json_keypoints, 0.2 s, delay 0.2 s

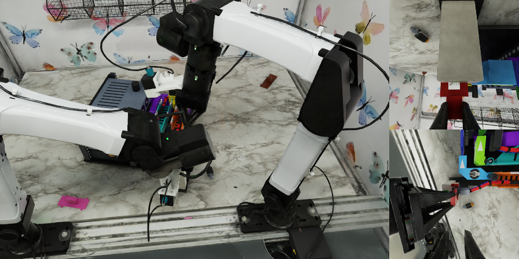R 156 -96 234, -9 20 -97, 95 -27 -15, 21. L 136 -69 152, 71 -20 -68, 26 97 -1, 19. Camera -307 -70 685, 69 -6 -72, -10 -100 -1
{"right": {"points": [166.8, -120.8, 350.8, 136.0, -90.6, 236.9, 175.4, -101.9, 230.8]}, "left": {"points": [51.1, -44.9, 233.7, 140.8, -50.1, 151.8, 130.7, -87.4, 152.2]}}

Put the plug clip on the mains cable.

{"right": {"points": [166.8, -120.8, 350.8, 136.2, -90.7, 236.9, 175.2, -101.9, 230.8]}, "left": {"points": [51.9, -40.9, 211.3, 136.5, -53.3, 126.4, 131.1, -72.5, 126.2]}}
